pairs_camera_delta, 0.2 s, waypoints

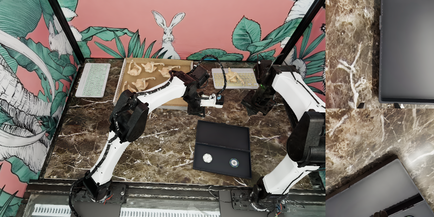R 367 19 814, 1 53 85, 70 60 -38, 0. L 179 19 867, 50 52 69, -16 84 -51, 27. Camera 831, -1 -54 -84

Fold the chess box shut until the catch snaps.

R: position x=+0 y=+0 z=+0 | L: position x=+2 y=+6 z=+7 rotation rx=-1.1 ry=+0.5 rz=+1.4 grip=-1
